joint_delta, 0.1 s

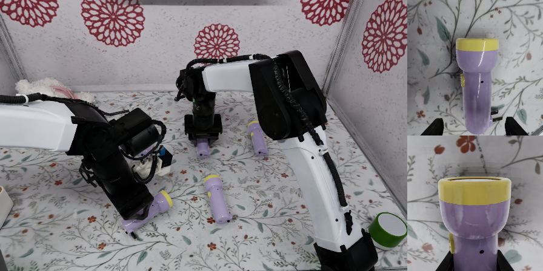R joints 30 134 108 -56 5 30, 425 -72 25, 18 0 -98, 1 -100 0, 36. L joints -51 86 53 -47 1 1, 177 88 67, 11 -14 -98, -79 -61 0, 64. Camera -190 -38 574, 76 -5 -65, -5 -100 1

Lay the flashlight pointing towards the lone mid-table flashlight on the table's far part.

R499503507496504501527 L497508489522498498500
